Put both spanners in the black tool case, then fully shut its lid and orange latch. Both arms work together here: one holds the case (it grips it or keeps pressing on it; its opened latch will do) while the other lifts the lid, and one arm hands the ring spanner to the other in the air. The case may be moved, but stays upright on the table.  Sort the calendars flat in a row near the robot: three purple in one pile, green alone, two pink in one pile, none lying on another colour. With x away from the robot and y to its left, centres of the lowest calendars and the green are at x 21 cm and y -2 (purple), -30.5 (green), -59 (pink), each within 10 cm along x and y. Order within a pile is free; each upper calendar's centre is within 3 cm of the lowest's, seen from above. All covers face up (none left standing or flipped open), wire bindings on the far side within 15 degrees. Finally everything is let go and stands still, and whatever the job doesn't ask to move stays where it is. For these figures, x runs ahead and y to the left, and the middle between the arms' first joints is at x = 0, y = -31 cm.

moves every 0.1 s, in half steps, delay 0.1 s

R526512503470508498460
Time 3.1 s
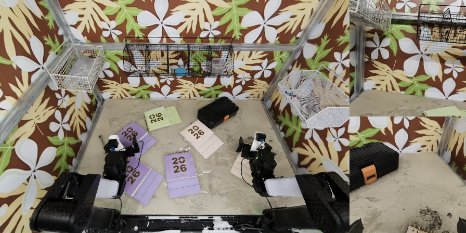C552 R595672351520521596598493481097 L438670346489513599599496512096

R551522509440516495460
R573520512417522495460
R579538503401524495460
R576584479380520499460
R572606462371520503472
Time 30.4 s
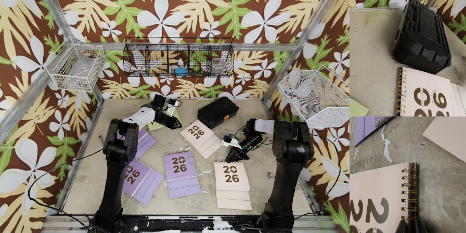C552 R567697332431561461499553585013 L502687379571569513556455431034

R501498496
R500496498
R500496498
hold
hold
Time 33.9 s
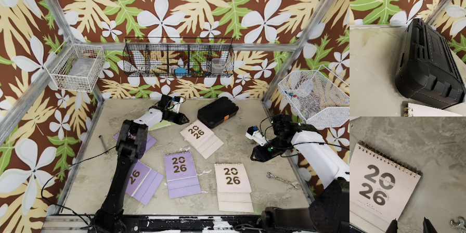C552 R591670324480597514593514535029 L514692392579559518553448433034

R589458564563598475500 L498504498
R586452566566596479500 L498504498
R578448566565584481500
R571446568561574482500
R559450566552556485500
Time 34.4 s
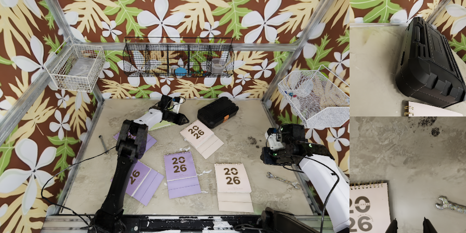C552 R600668324503593538599501490029 L513693391579559517554448433034

R552452564546542485500
R540456560539528488500
R533458558535518489500
R527460555531512488500
R525460554531508488500
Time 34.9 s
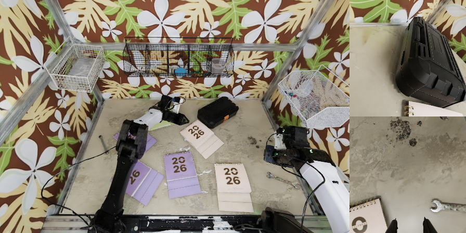C552 R605666326513589544596501470029 L513693391579559517554448433034

R523462554529506488500
R523462554529506488500
R520464551529504490500
R517466545524504491500
R512472537522502494500
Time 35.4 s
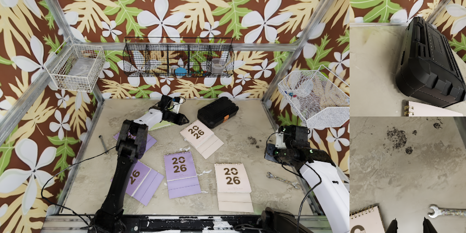C552 R607664329517586549595499468029 L513693391579559517554448433034

R508478530517500496500
R505482524513500497500
R501488516509500498500
R500494508
hold
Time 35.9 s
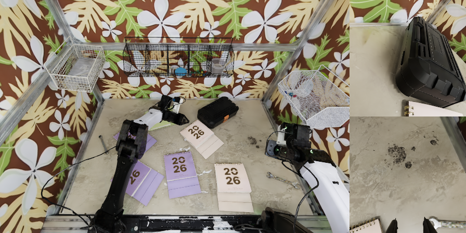C552 R608661333519581555594500467029 L513693391579559517554448433034

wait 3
L502506500502502502500
L502512498
L502510498
L502516498
L500522500
L500522500
L500528500
L500530500
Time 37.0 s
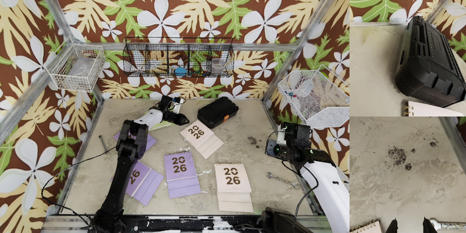C552 R608661333520581555594500467029 L514694391579559517553448433034

L500532500
L500534500
L500526500
L500526500
L500500500500500500500
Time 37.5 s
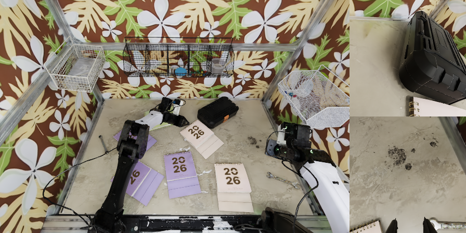C552 R608661333519581555594500467029 L514697391579559517553448433034

hold
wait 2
L498512498
L498522498
L504522493
L507520487
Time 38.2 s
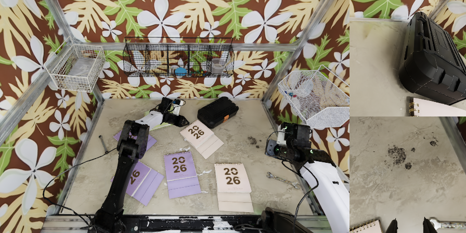C552 R608661333519582555594500467029 L514697391579558517553449433034

L510522480
L514522472495500505500
L513522468492498507500
L513522466490498508500
L509524469488498508493
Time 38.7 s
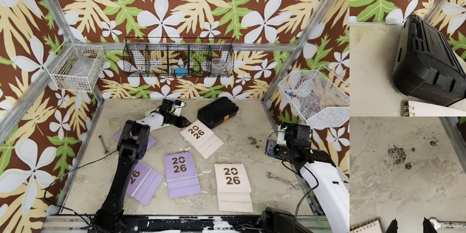C552 R608661333519582555594500467029 L517697390581556519550451429034

L504526472488496508493
L499524477488496508500
L496522481488496508500
L496522481486496507500
L496522481486496507500
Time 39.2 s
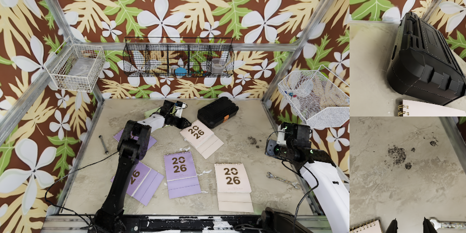C552 R608661333519582555594500467029 L518698389581555519550451429027

L496522481486496509500
L496522481488498508500
L496520483488498508500
L495520487491498506500
L494520489491498504500
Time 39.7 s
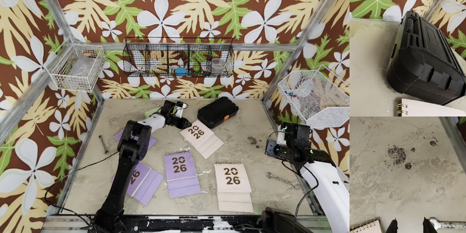C552 R608661333519582555594500467029 L518697388580557519552451430027

L494518489491500504500
L494518489493500505500
L494518491493500503500
L493518492493500503500
L496520491493500503493
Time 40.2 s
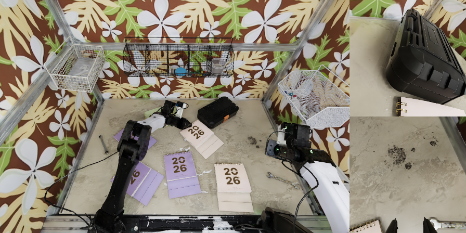C552 R608661333519582555594500467029 L518697388580557518552450431027

L495524493493500503493
L495524495495500503491
L497522495496500501495
L497520495
L497520497
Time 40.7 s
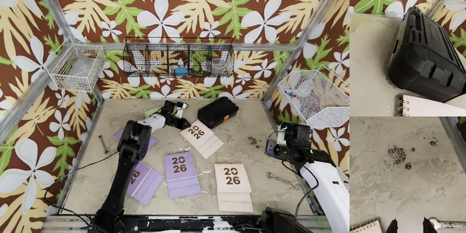C552 R608661333519582555594500467029 L518698387579558518553449432016

L497520497
L497520497
L497520495
L497520495498500502484
L497520497498500502484
L499520496498502502488
L499520496500502502488
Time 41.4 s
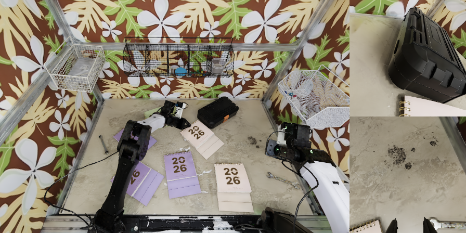C552 R608661333519581555594500467029 L517698387579558518553449432013

L499520496500502502488
L499520496
L499518496
L499520496
L499520496
L499518496
L499520496
L499520496
L499520496
L499490496496502499490
L499460496494502499490
L499440496493502496490
L498422498493502494490
L500418502497502493490
L504414509502502490490
L507418516507502487490
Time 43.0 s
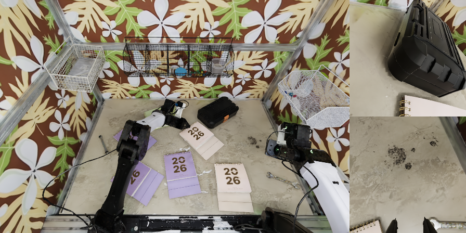C552 R608661333519581555594500467029 L516696384577563512555445438013

L508418520511502486490
L509420524514502484490
L511420525516502485490
L511420527516502485490
L511420527516502485490
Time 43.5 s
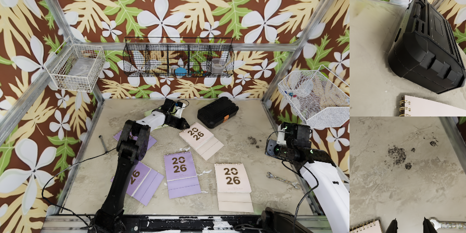C552 R608661333519581555594500467029 L516696383576564511556444439013

L511424525516502485490
L515426526518504483490
L515430524520504484490
L513438523519504486490
L508458518514502491490
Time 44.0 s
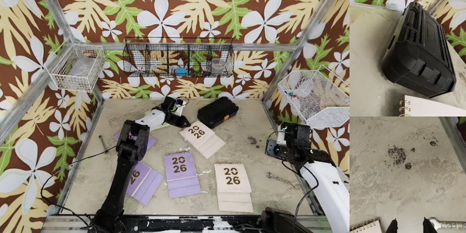C552 R608661333519581555594500467029 L517689384579560512553443437013

L503482515509500496490
L498504508
L495514503
L496516499
L496516499
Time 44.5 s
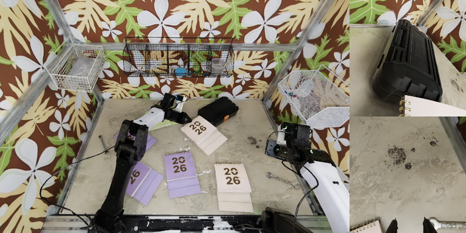C552 R608661333519581555594500467029 L518685386581557514551444434013

L498516498
L498516498
L498516498
L498516498
L498514498
L498514498
L498514498
L498514498
L498514498
L498512498
L498510498
L500508498
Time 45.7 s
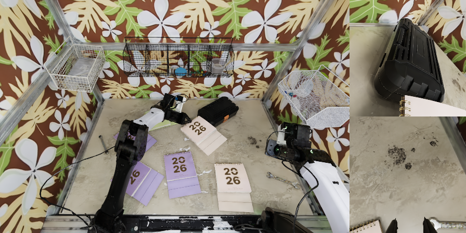C552 R608661333519581555594500467029 L518686386580558514552445435013

L500506498
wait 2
L502472500
L502442500
L531438468497512495490
L561438435495524493490
L589448400495534493490
